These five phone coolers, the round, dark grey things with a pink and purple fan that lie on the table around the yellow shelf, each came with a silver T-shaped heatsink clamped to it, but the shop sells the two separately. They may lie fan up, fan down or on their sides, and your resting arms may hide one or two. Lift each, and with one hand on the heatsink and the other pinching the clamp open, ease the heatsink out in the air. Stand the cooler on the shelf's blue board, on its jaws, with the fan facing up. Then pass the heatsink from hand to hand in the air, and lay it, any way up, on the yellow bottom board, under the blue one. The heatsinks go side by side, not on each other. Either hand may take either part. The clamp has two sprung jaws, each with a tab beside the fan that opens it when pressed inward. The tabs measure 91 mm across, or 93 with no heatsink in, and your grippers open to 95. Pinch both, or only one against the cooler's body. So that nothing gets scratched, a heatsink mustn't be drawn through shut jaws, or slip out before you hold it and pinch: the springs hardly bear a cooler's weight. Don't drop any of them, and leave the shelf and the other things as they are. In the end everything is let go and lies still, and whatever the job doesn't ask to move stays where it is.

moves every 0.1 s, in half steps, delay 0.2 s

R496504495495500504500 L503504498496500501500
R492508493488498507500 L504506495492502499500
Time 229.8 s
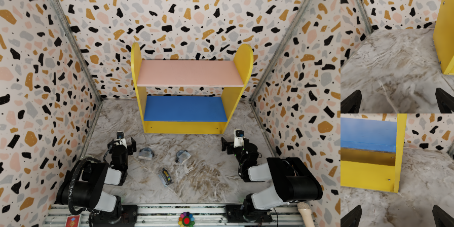C550 R588697371492530595599495509095 L435696366478529593598509520096

R485508487479498516500 L509512488484502499500
R477504483474496522500 L512512483479504499500
R471494485472496526500 L518510484476504498500
R466490488470496530500 L519508485476504498500
R460486487469496531500 L520502490476504495500
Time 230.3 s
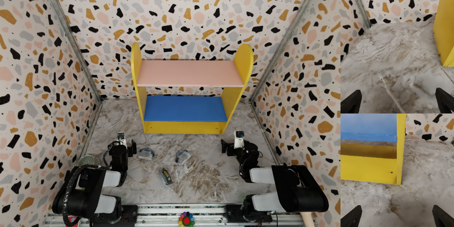C550 R587699368490539592600502510095 L436698364479537591598511518096

R459486483465498534500 L519502488475504497500
R457484480463498533500 L519500485475504497500
R457482477459500536500 L525500483475506497500
R453478475457500536500 L525500481472506496500
R451476472455502537500 L527500479471506495500
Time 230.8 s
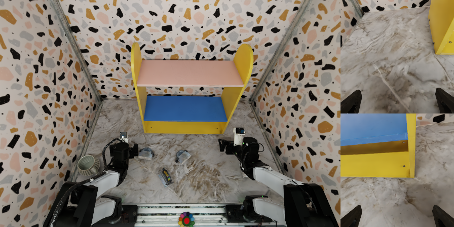C550 R580695365481551584597520509095 L440699361483549585598513513096

R449472469452504536500 L527496479469506496500
R450470468451504535500 L529498475468508494500
R452468466450506533500 L531498471465508494500
R451468465450508533500 L531496469464508495500
R451474462446510531500 L535494466461508495500
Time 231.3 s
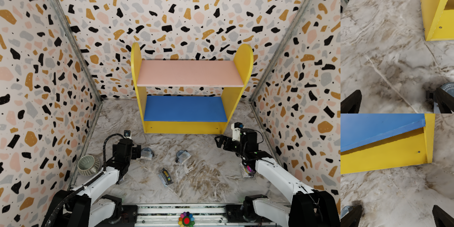C550 R572690362471566569591541500095 L445699357488564576599513505096

R450478460443512528500 L535494463458508494500
R453476461442512526500 L537500459455508494500
R453472461444514525500 L536504455454510495500
R454472460443516524500 L536504452452510496500
R453472458443516521500 L536502452452510496500
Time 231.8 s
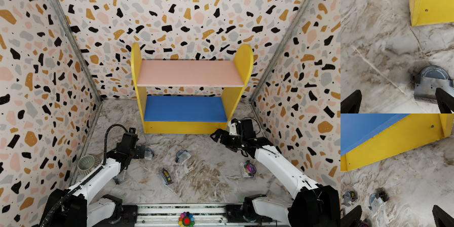C550 R563684358462578550583553481095 L452697353495579561599510496096

R453470458443516518500 L538498454452510496500
R458472461447516516500 L534498456456508496500
R468478464456512511500 L524498462465506497500
R474480469463512508500 L520498467470504497500
R477482473469508506500 L517496472473504498500
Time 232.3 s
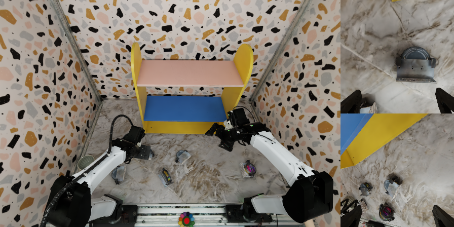C550 R555678355457585530575553459095 L459697348500592539599505487096

R476480478474508505500 L517492479476504498500
R478480481476506505500 L517492482480502497500
R481482482479504506500 L515492483484502499500
R482482483481504505500 L514494482484502499500
R481480485481504505500 L513492485484502499500
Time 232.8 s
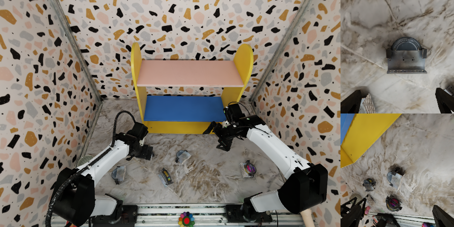C550 R551676353456587520571548447095 L463697345503596527599502483096

R479482486484502505500 L510492487484502499500
R485486487487502502500 L507492490487500500500
R489488486490500503500 L504494489490500500500
R493490488491500502500 L503494490493500500500
R493488490494500502500 L501494492
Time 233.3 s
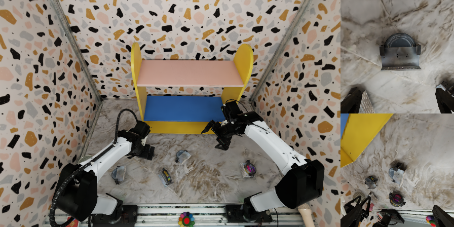C550 R549675352455588515569545443095 L465697344504598522598500481096

R494490492 L501494494
R494490492 L501494494
R494490492 L499496496
R495494494 L499500496
R498498497
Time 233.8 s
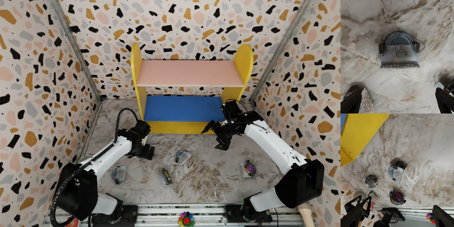C550 R549674351454588514568544442095 L465697343504598519598500481096

hold
hold
hold
hold
hold
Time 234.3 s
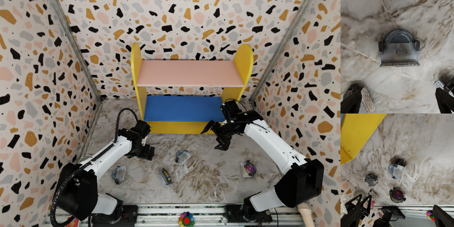C550 R548673351454588512568543441095 L465697342504598519598500481096

L503506508503500500500
L507512512506498501500
L507528520508498504500
L506540521509498506500
L497554520508498507500
L494562515505498506500
L492546513505498504500
L492540516505498504500
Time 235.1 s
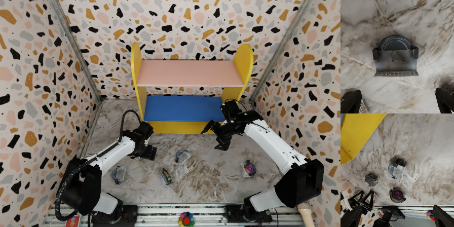C550 R548673351454588512568543441095 L467702345503598520598501481096

L491534514505498504500
L490538510
L488536504
L488532504
L486530505
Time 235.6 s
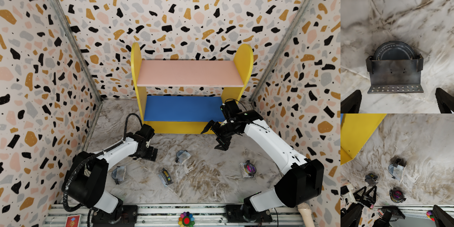C550 R548673351454588512568543441095 L468708347503598521598501481096

L485530504
L484526502
L489520498500500503500
L492516496498500501500
L491514494
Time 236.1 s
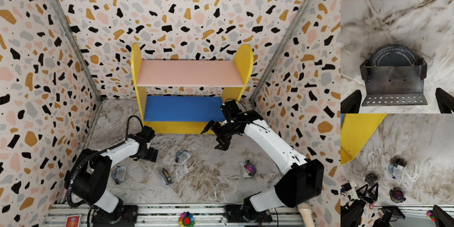C550 R548673351454588512568543441095 L468712347503598521598501481096

L491512494
L491512494
L491512494
L491512494
L491512494
L491510494
L495508496
